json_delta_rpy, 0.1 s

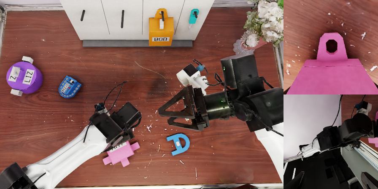R 242 -69 313, -13 95 -30, -14 -31 -94, 90. L 209 90 31, -2 2 -100, 40 -91 -2, 80. Camera 159 2 859, 24 -1 -97, -2 -100 1

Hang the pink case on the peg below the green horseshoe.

{"right": {"grip": 0.94}, "left": {"position": {"x": 9.8, "y": 0.7, "z": 16.5}, "rotation": {"roll": -1.4, "pitch": -3.2, "yaw": -1.7}, "grip": 0.41}}
